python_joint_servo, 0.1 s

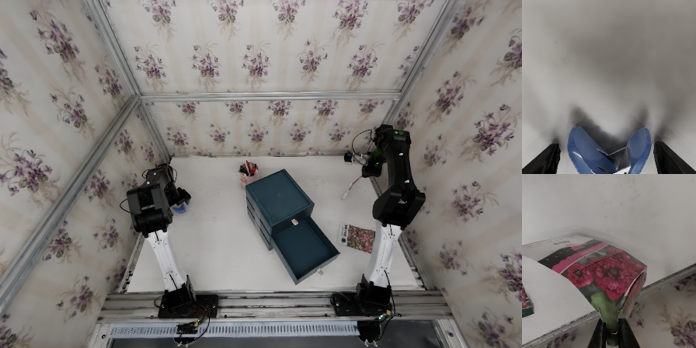R joints -14 135 144 -90 -1 -80, 462 -406 176, 17 0 -99, 91 -39 16, 8. L joints 18 131 99 -60 0 -25, 404 433 14, -1 -1 -100, 69 -72 0, 74. Camera -133 49 889, 65 0 -76, -1 -100 0
right.servo_j([-0.242, 2.357, 2.511, -1.572, -0.018, -1.397])
right.gripper.move(0.008)
left.servo_j([0.309, 2.284, 1.733, -1.045, 0.007, -0.445])
left.gripper.move(0.074)

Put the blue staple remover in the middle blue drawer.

right.servo_j([-0.297, 2.389, 2.393, -1.528, -0.021, -1.482])
right.gripper.move(0.000)
left.gripper.move(0.035)
